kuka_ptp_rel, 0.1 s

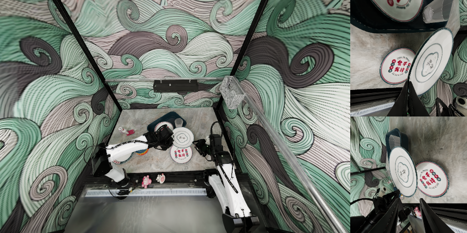R joints 3 36 41 -52 -30 62, 190 -208 202, 57 53 -63, -46 -43 -78, 41. L joints -57 92 73 -38 -3 -93, 223 -40 164, 32 -43 -84, 49 -69 54, 5. Camera -135 -70 894, 65 0 -76, -1 -100 -1

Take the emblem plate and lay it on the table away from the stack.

R: PTP_REL {A1 0.73, A2 -0.27, A3 -0.63, A4 0.76, A5 0.88, A6 1.01}
R: GRIP(41.4)
L: GRIP(0.0)
